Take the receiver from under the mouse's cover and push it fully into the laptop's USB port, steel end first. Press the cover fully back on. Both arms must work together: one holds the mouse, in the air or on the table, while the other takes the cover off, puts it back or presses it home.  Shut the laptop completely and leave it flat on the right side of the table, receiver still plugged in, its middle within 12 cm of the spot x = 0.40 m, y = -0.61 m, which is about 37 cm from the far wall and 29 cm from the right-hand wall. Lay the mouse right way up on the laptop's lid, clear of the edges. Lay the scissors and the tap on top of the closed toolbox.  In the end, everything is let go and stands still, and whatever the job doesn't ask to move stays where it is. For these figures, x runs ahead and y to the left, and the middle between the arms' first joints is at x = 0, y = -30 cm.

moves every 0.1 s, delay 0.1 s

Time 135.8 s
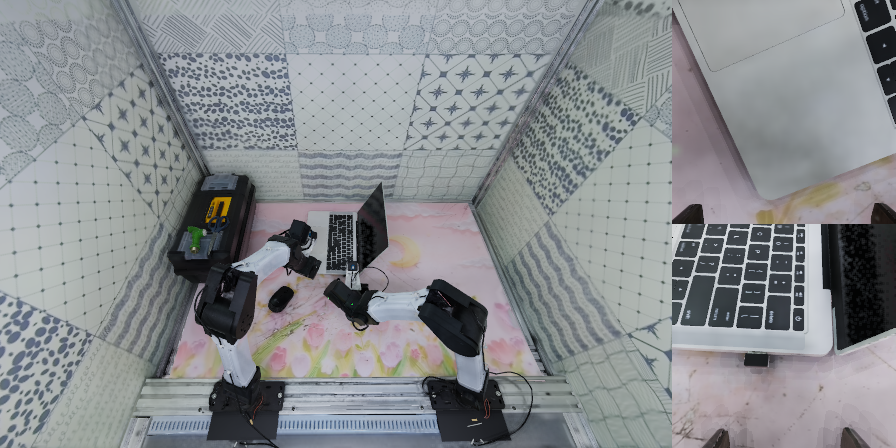C551 R518721362497567574600501503059 L476717375513595528591499459085

R519442505507505512500 L489462492518506491500
R527439504506505513500 L483466481517507491500
R521443505508505512500 L489465490516506493500
R520444508508505512500 L490464491517506493500
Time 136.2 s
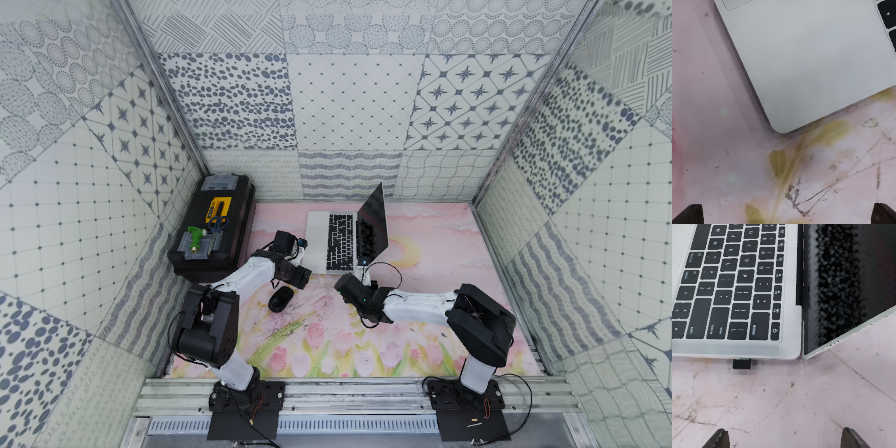C551 R524712361493568573600509502059 L469715366518593533590498456085

R521447508507504511500 L489466489518507492500
R527445509506504512500 L482469479517507492500
R522448509507505511500 L488469487516506493500
R522447512507504510500 L490469489516508493500
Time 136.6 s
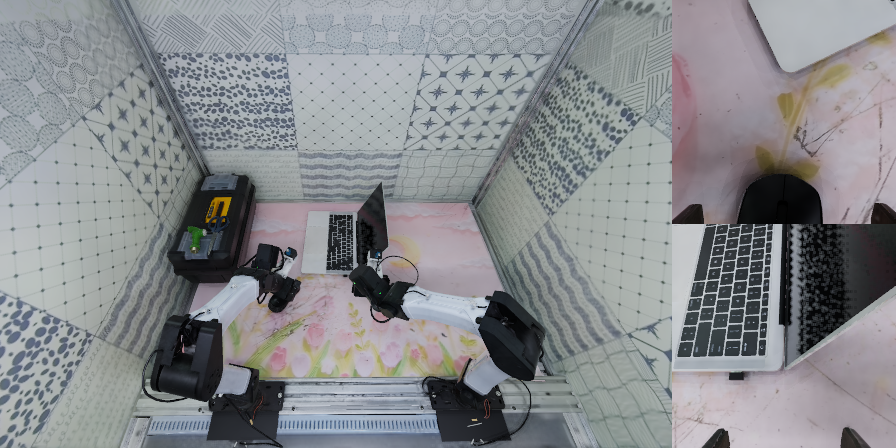C551 R530703362488568572598519499059 L463713357523589539589497454085

R523449514506503509500 L489471485516508493500
R526445517506502510500 L483473477516508494500
R521446516508503509500 L490473484515508495500
R516444516509502509500 L497476490513508496500
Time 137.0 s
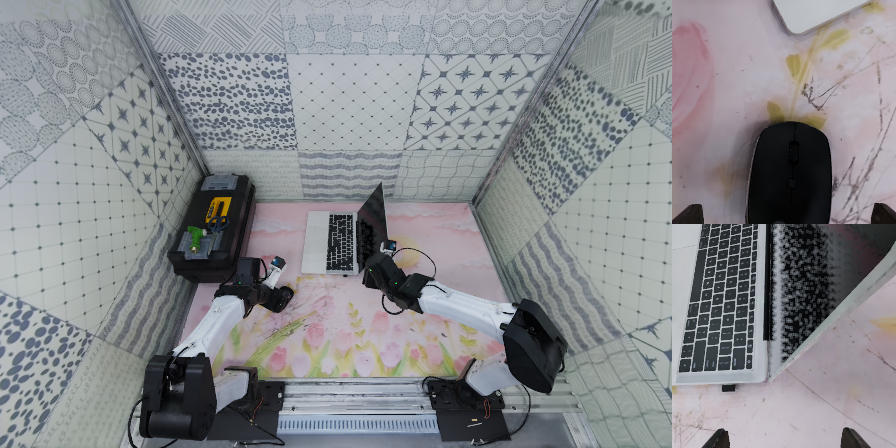C551 R537697365485570570597525496059 L456710350527585545588497452085

R512445516509501509500 L500481494511508496500
R513444517510501509500 L499483494510507496500
R515444517511502509500 L499482496510506497500
R511446515511502508500 L501480498511505497500
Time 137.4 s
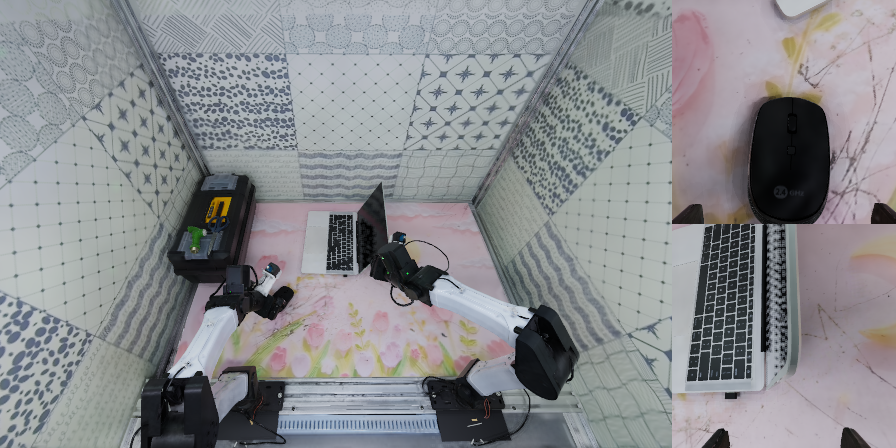C551 R541692368480571567595531495059 L454710346530583546586497449085

R509449513511502506500 L502481499510505497500
R508451513512502506500 L501481500510504497500
R508453511512503505500 L501481502509504498500
R507455510512503504500 L502484503509504498500
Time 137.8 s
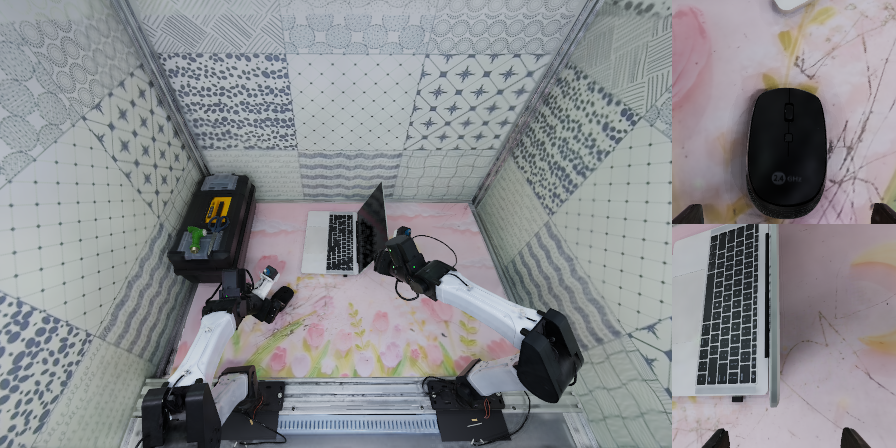C551 R543689369477572566594534495059 L453710344532582547585497448085

R506456510513503504500 L503486504509504498500
R505456510514503504500 L503489505509503498500
R506457510514504503500 L503487507510503498500
R506457510514504503500 L502483510511502498500
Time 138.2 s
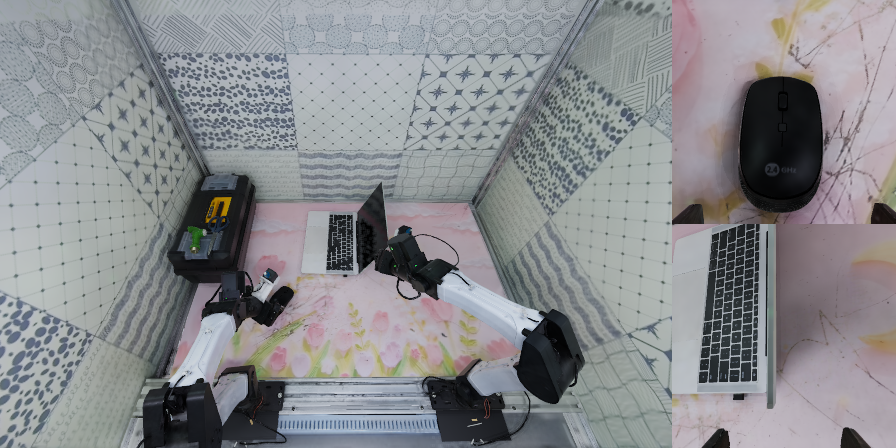C551 R543689369476572565594535496059 L453712342533583545584496447085

R506457510514504503500 L502480511511502498500
R506461510513504503500 L502479512511502498500
R505471509510504502500 L502479511511502498500
R504486507506503500500 L502480511511502499500
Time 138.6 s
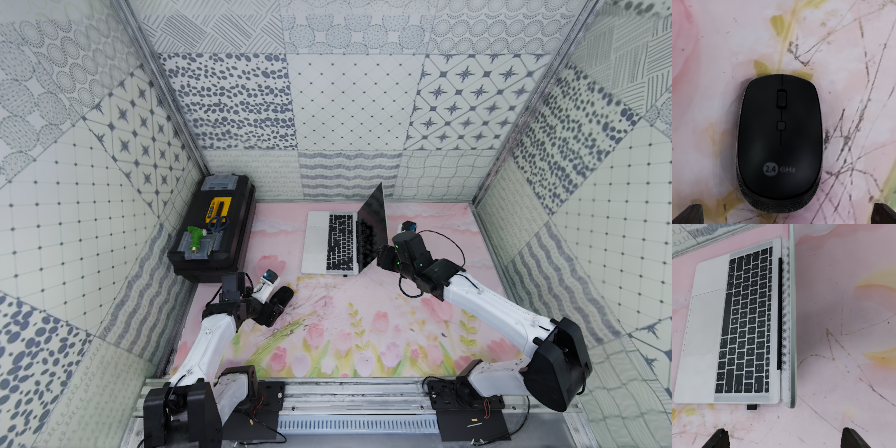C551 R544680371474565571592538498059 L453713342533583546584496446085

R502498504502502499500 L502482509510502499500
R501502502 L501486507507502499500
R500503501 L501492504503501499500
R499503500 L500496503
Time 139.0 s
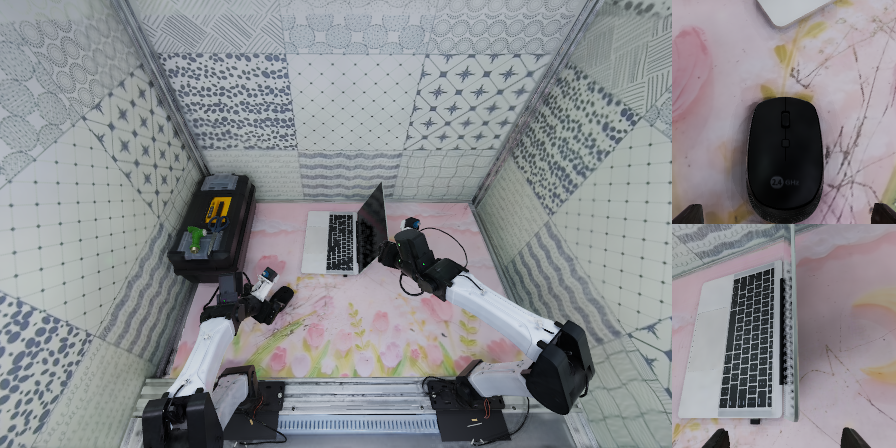C551 R545677372476562575592538497059 L454709344535578552583499445085

R499503500 L500497502
R499503500 L500497502
R499503500 L500497502
R499503500 L500498502
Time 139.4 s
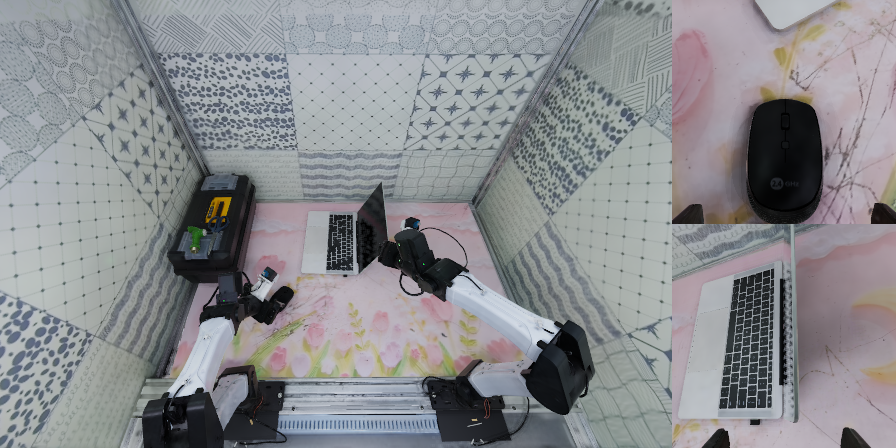C551 R545677372476562575592538497059 L454708344535578552583499445085

R499503500
hold
hold
hold
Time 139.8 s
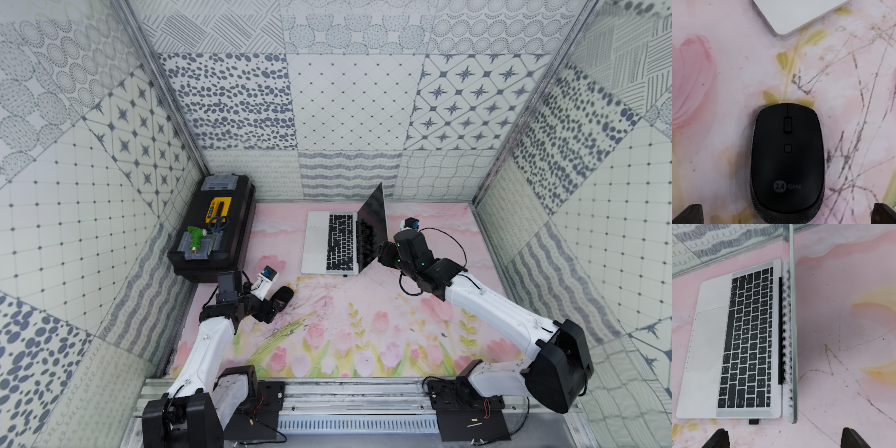C551 R544678372477563574593538497059 L454708344535577552583499445085

hold
R498504506 L504513506500500501492
R496508511 L509524512500501501492
R496507511 L508523511
R494506512 L507526510
R493503513 L505522511
